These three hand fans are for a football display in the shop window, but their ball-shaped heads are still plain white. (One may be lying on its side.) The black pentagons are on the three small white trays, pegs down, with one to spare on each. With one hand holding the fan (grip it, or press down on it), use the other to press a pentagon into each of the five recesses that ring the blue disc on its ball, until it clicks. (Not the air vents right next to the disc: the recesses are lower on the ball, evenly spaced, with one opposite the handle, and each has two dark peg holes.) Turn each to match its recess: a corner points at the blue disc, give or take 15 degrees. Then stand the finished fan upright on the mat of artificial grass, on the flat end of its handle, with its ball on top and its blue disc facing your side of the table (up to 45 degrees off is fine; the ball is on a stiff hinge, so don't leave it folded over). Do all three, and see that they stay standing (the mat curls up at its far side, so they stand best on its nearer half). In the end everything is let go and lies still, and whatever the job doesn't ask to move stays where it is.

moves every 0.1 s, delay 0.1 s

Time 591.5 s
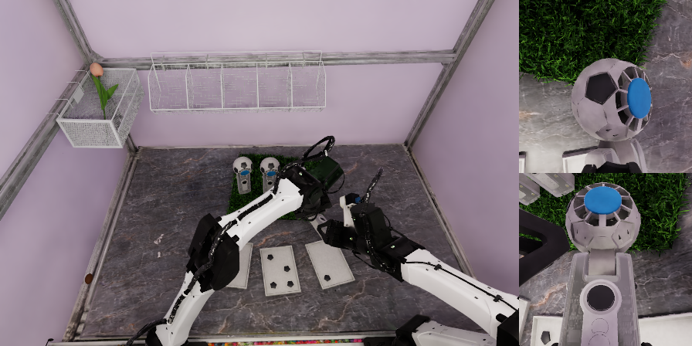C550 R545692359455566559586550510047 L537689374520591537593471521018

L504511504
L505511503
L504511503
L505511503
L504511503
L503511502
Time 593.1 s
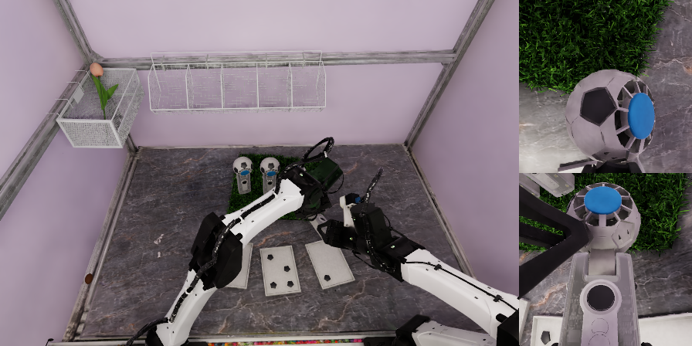C550 R545692359455566559586549510047 L538692376520591537593471521018

L502506504
L502507505
L502509507
L502511509
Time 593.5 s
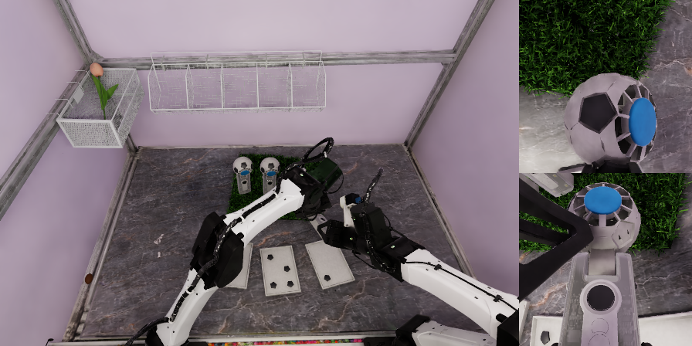C550 R546692359455567559586549510047 L538693377520591537593471521018

L502511508
L501507506
R498498500 L499506506
R498498500 L499506506
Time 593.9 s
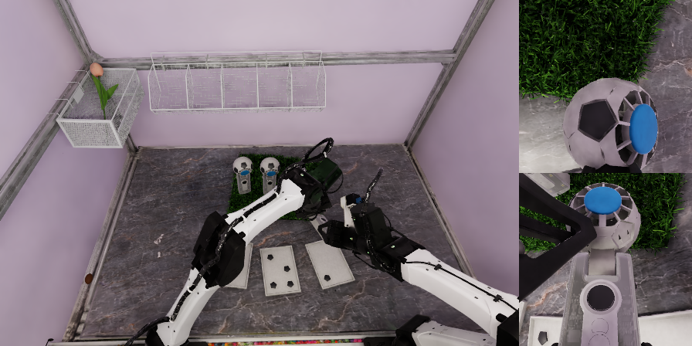C550 R546693359456567559587549509047 L539694378521591536593470520018

R498498500 L499506506
R498498500 L500503502
R497498499 L500500498501500501500
R497498499 L498499497
R497498499 L496498495
R497498499 L496499495
R497498500 L496498496
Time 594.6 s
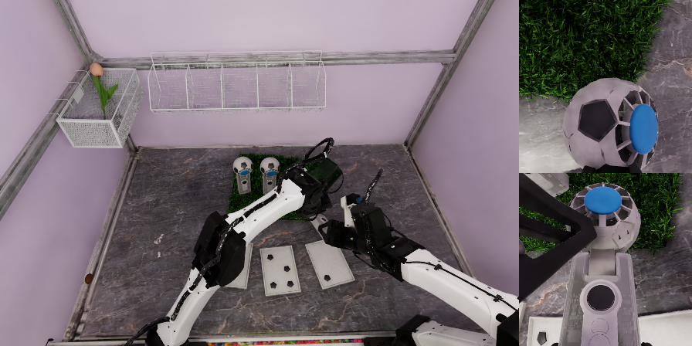C550 R546693359456568559587549508047 L539695377522591536593470520018

R497497500 L496497496
R497497501 L496496497
R497497501 L496496497
R497497501 L496496497
R497497501 L496496497
R498497501 L497497497
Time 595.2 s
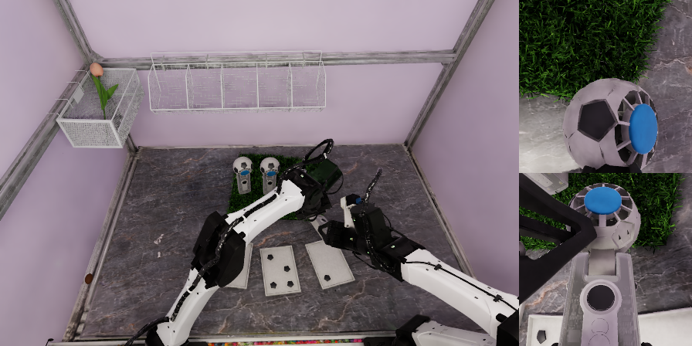C550 R546693358456568559587549509047 L539695377521591536593470520018

R499497502 L498497498
R500498502 L500498499
R501499502 L500498499
R501499501
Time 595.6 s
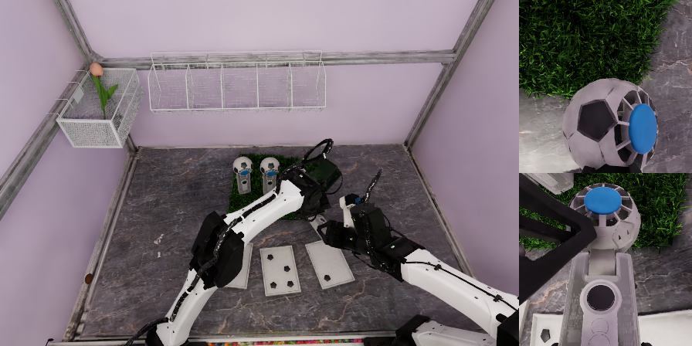C550 R545693358455567559586550510047 L538694377520591537594471520018

R501499501
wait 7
L500499499499500500527
L500498499499500500527
L499492497500500499517
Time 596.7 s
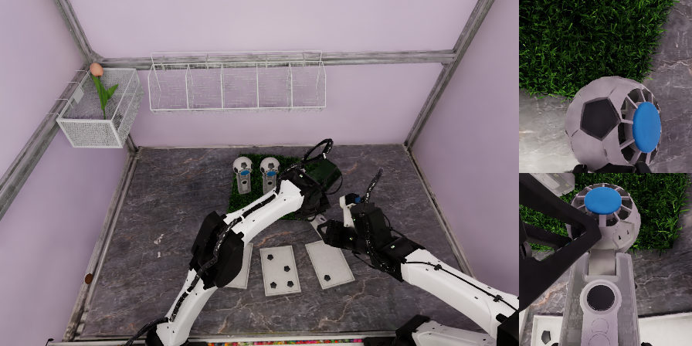C550 R545692359455566560586550511047 L538694377520591537594472520035

R501503498 L500486495
R501503498 L498482493
R502504498 L497479492
R504507498497501499490 L497476491
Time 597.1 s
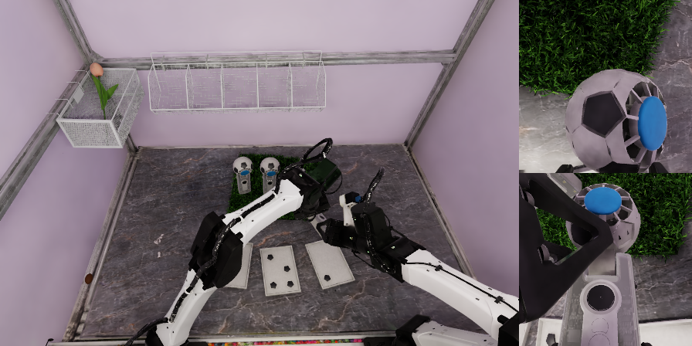C550 R544690359453564561585551513047 L537693376519591537594472520044

R506511497495502497490 L497473491
R506512496495502497490 L496465490500501498500
R506512496495502497490 L493458490500502499500
R508511506500497497490 L492454489500503499500
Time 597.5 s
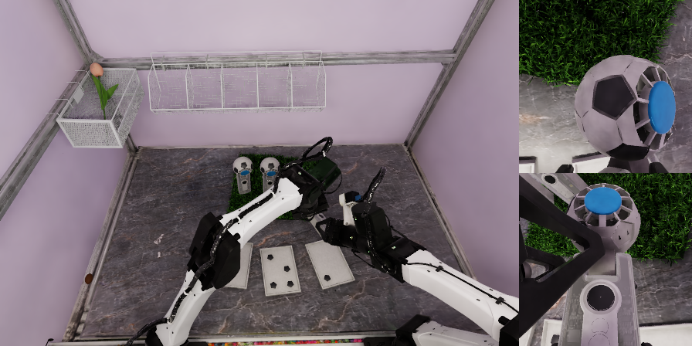C550 R544690359452563561585551514047 L535688374518592535594474521044

R509510515505492497490 L490458486499505500500
R509507522512487496490 L482467481497507502500
R506504524517483497490 L476474479495508503500
R503500521521480497490 L472476478495509503500
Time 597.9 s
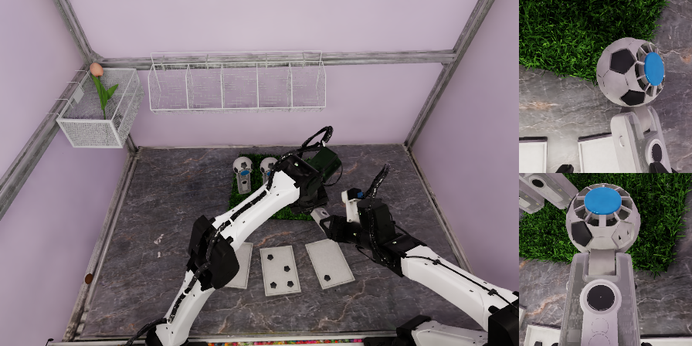C550 R548692364452562562586548519047 L532680372518592534595475518044

R503497520522479496490 L471479478495509503500
R504494518524479496490 L470491479495509504500
R505492516525480495490 L472501479495509504500
R507493512526481495490 L473508479494510504500
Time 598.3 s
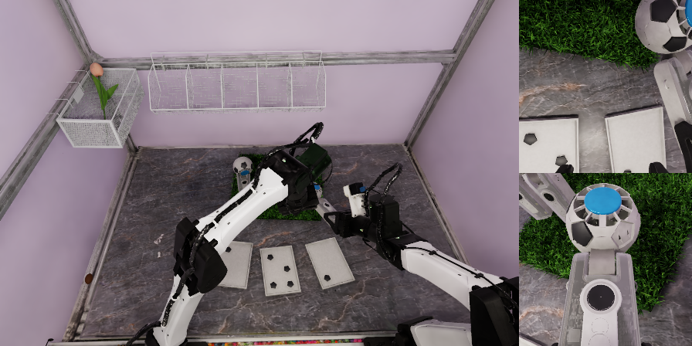C550 R552692372444552564583539540047 L524676366516595528597480513044

R508494510526481494490 L477508482496510502500
R509494508526482493490 L481510487497510500500
R509494506526483493490 L484512488498509499500
R510494503526483492490 L487514489498509499488
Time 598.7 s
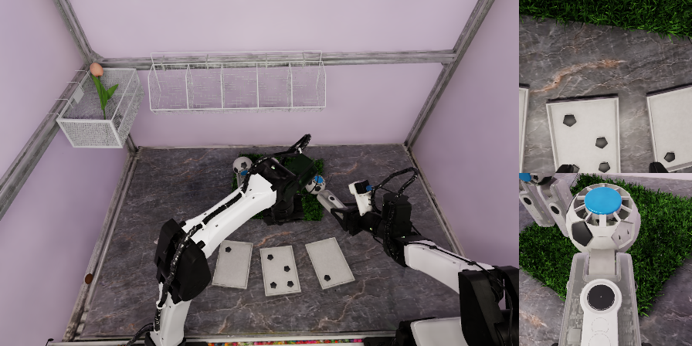C550 R558690377438540568578520560047 L513682358510598519599488506044

R510495501526484492490 L489516490498509499488
R511496498526485491490 L491517491498510499493
R511496496526485491490 L492519492498510499500
R512497494525486490490 L493520493498509499500
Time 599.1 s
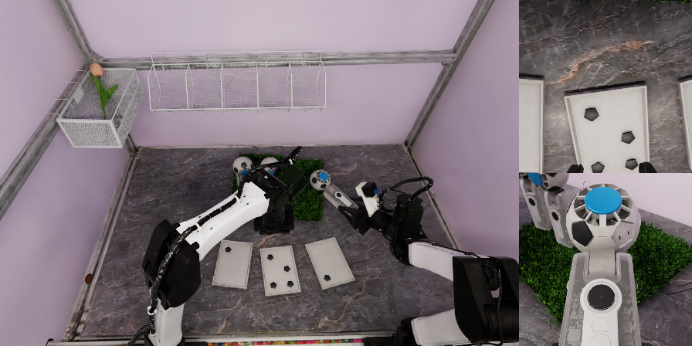C550 R563689379434530569572500569047 L508689354508599515600492500033

R512497493525486490490 L494521493498509499500
R512498490525487490490 L497522494498509499500
R511500488524487489490 L500523495498509499500
R512501486524488489490 L502524495498509499500
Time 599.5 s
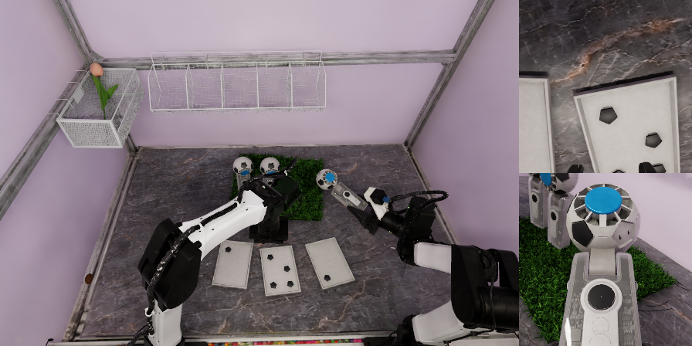C550 R571687380430519569564472572047 L505700351506599510600495492033

R511501485524489488490 L503526494497509500500
R505503486517491492490 L504519496498507500500
R501504487512492494490 L506521497497507500500
R499505488508493496490 L506524498497506500500
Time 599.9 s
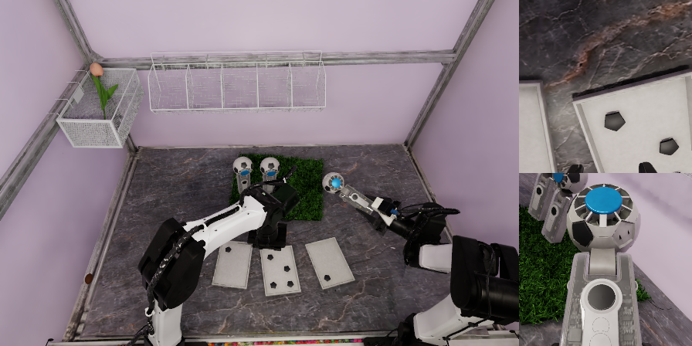C550 R575685378428512568556453568047 L504704350506599509599496487033

R501507489506494497490 L505528497496505501500
R502510490503496498490 L504527496496505502500
R501511491501496498490 L505522496496504501500
R500511491500497499490 L505519496497504500500
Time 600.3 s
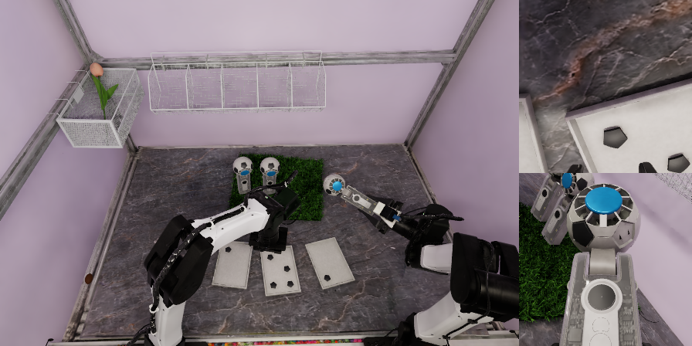C550 R576684377426509566551443564047 L505710351504600507599497484033

R500511491499497500490 L505517495497504500500
R500511492499498500490 L504517495496504501500
R501512492 L505518495496504501500
R500513492498498500490 L504517494496504501500
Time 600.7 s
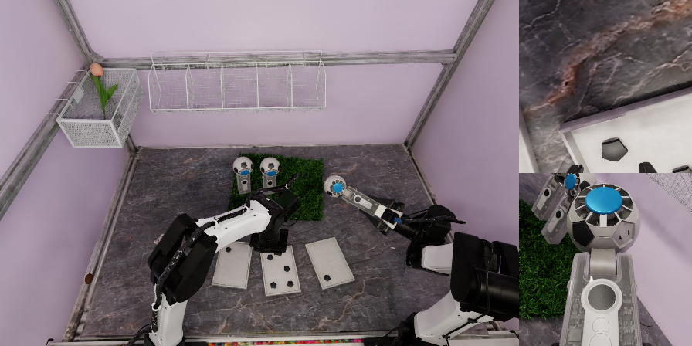C550 R576683377425508566548439562047 L505713351504600506598497482033

R500513493497498501490 L504513495497503500500
R499513493495498502490 L504510494497503500500
R498513493495498502490 L503509494497502500500
R498513493494499502490 L502509494497502500500
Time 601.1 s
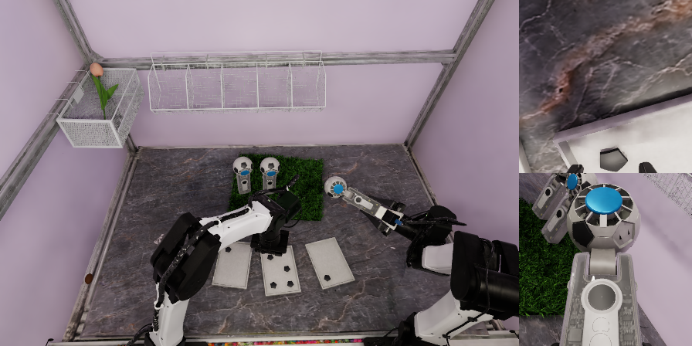C550 R577683376425507565547436561047 L506714351504600506598497481033

R499513494494499502490 L502509494497502500500
R499511495495499502490 L502509493496502501500
R500508497496500502490 L502507494497502501500
R499506498497500502490 L501505496
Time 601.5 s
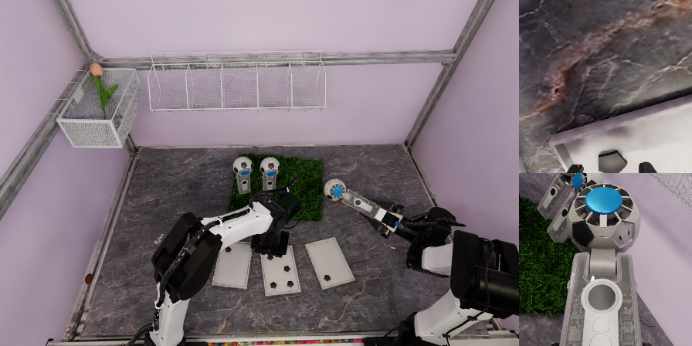C550 R577686375424508564547439563047 L506717350503600504598498480033

R499502499
hold
R500498500
R500498500
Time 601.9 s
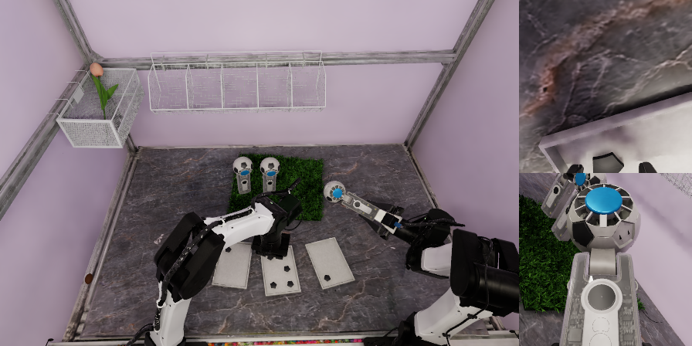C550 R577687375424509564548441565047 L506717349503600504598498479033

R500498500
hold
hold
hold
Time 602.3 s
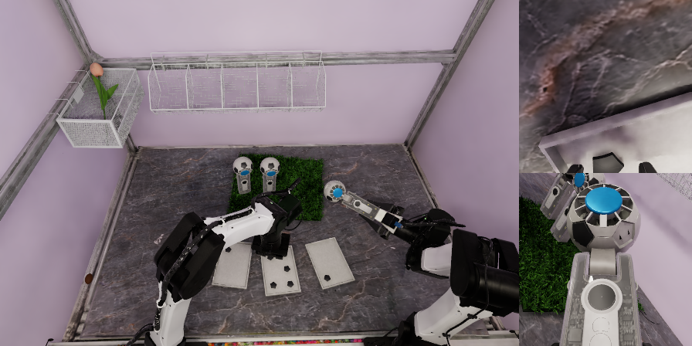C550 R577687375424508564548440564047 L506717349503600504598498479033

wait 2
L499503499499501501500
L498508498498503502500
L497512497497503503500
L496516496496502504500
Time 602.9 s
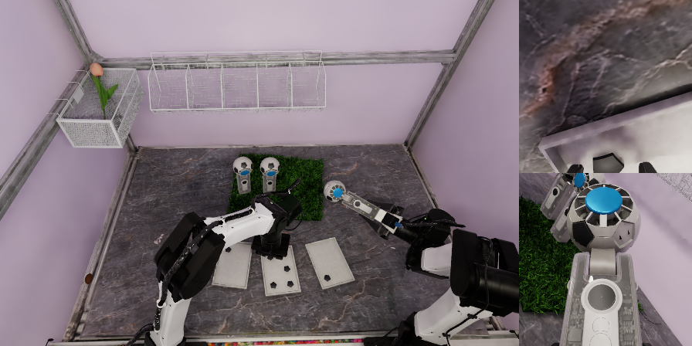C550 R576687375424508564548440564047 L506717349503600503597498478033

L496516496496501504500
L496514496496501503500
L496514496497500503500
L496514496497500503500
L497512496497500503492
L497511497497500503492
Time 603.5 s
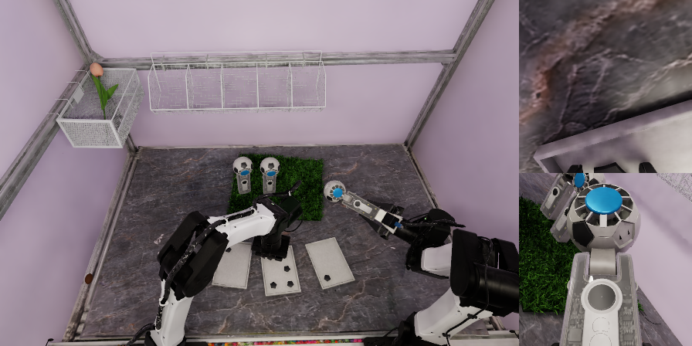C550 R576687375424508564548440564047 L505719349501600502597500477029

L498510497497500502491
L499509497498500501495
L499509498498500501494
L499509498
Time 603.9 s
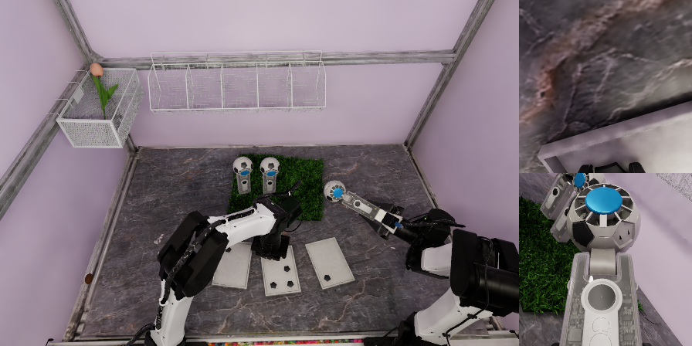C550 R576687375424508564548440564047 L505719349501600502597500477020

L499509498498500501492
L499509497498500501494
L499509498498500501495
L499509498498500501495
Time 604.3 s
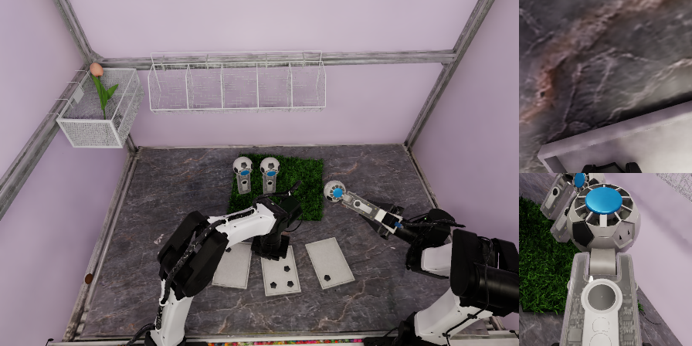C550 R577687375424508564548440564047 L505719349501600502597500476018

L499509498498500501505
L501503498
L502497499
L501488500499501499500
L500478501500502497500
L502467503503507491500
L504456505505510485500
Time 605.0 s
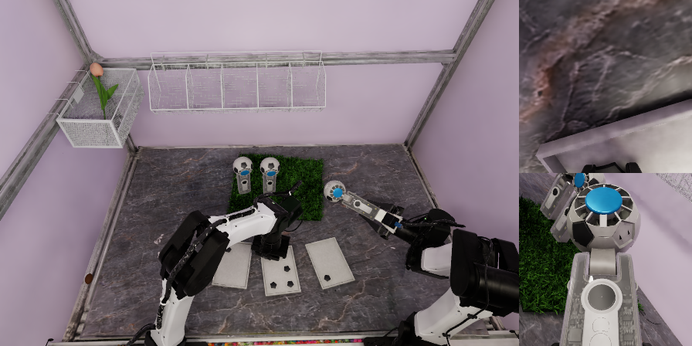C550 R577687375424508564548440564047 L505719348501600499597499474018

L508445511509513480500
L511440516511514477500
L517441519513515476500
L519444519512516476500
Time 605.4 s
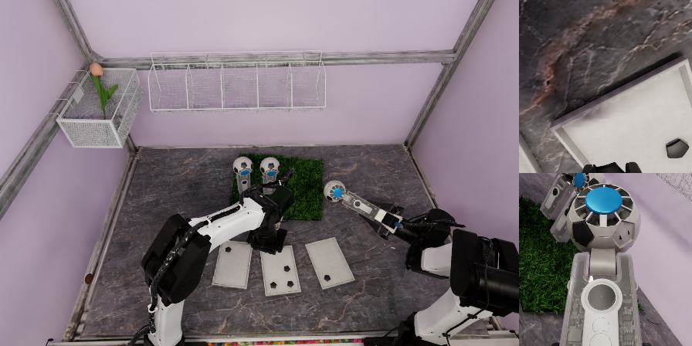C550 R577687375424508564548440564047 L506709350515599502593486465018

L521443521512517476500
L524438525513517475500
L529430530515517473500
L532424532516517472500
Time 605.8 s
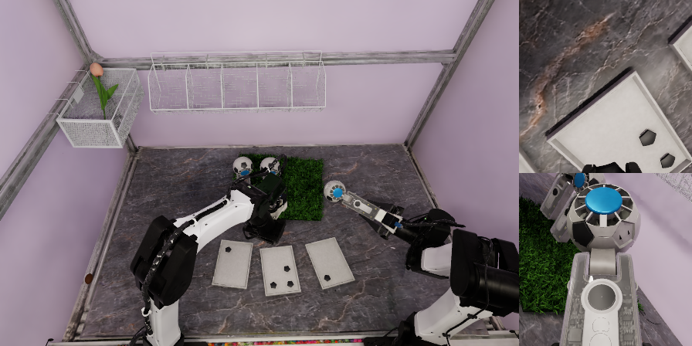C550 R577687375424508564548440564047 L510698356535593503582471450018

L535422533515517472500
L536423534514517473500
L539431534512516476500
L539439532509516480500
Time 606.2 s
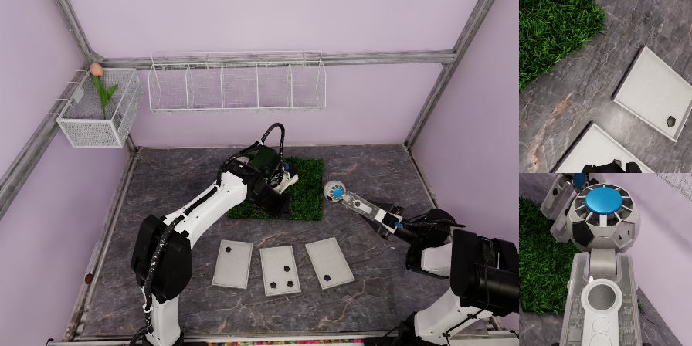C550 R577687375424508564548440564047 L519681367556583508567461437018

L539450526507514484500
L537456520506511486500
L532464512504509489500
L523470506503507492500
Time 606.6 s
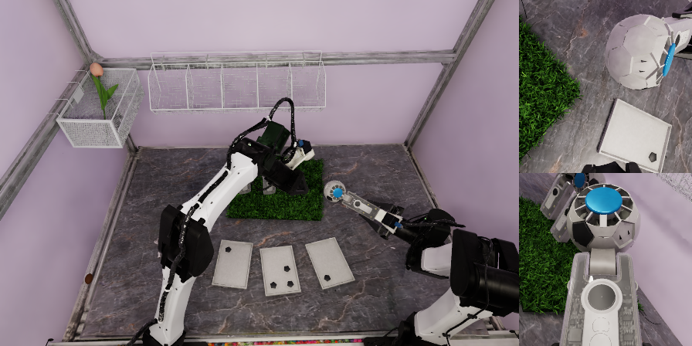C550 R577687375424508564548440564047 L532670380568573506553456427018

L520480501502505493500
L519488495502504495500
L520490495502504495500
L520489498503503495500
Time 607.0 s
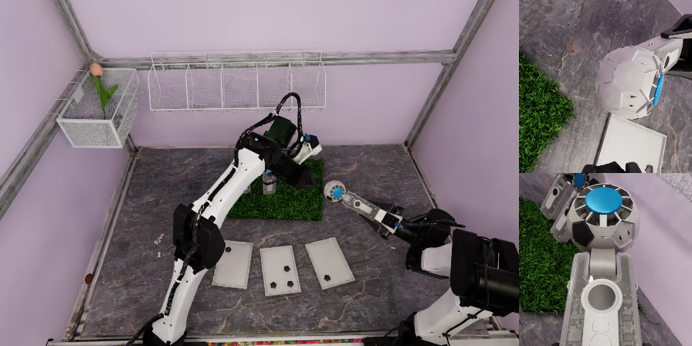C550 R577687375424508564548440564047 L536670381570571504550455426018

L518486500504502494500
L514483501504501494500
L514480502504501493500
L515481503505501493500
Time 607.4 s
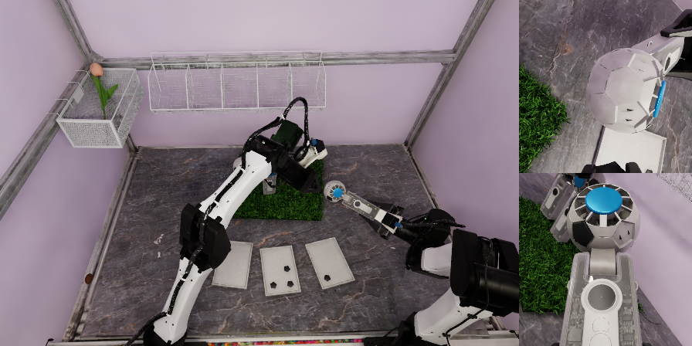C550 R577687375424508564548440564047 L540673381570572501548455425018

L516482503505501493500
L515481502505501493500
L513479502505500493500
L510477503505500493500
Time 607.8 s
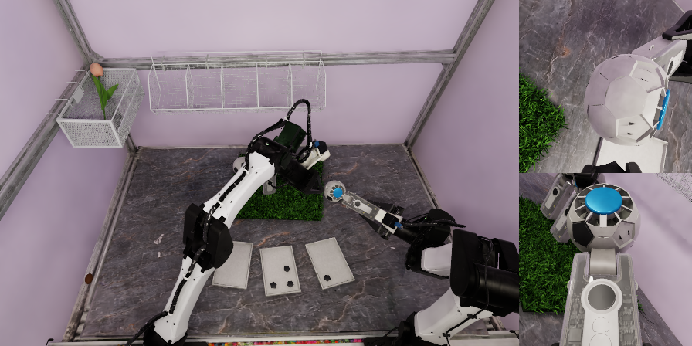C550 R577687375424508564548440564047 L542675381570572501548454425018

L509476503505500493500
L508477502505500494500
L508477502505500494500
L508477502505500494500
